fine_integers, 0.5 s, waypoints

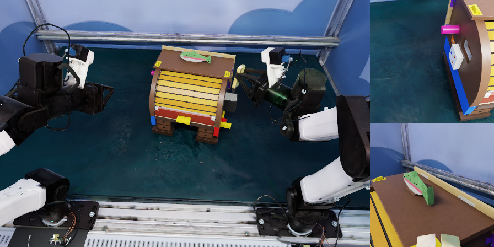R 321 -168 217, 65 76 5, 76 -65 -5, 23. L 237 204 223, 83 -35 -43, -35 -93 8, 54. Camera -296 -34 686, 67 3 -74, 4 -100 0
32090,-16824,21679,-16702,-7166,-17133,2279,23734,20358,22319,24333,-3822,15007,5429

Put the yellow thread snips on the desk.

32281,-16616,19279,-16782,-7044,-17030,0,23657,20387,22346,24388,-3822,15042,5448
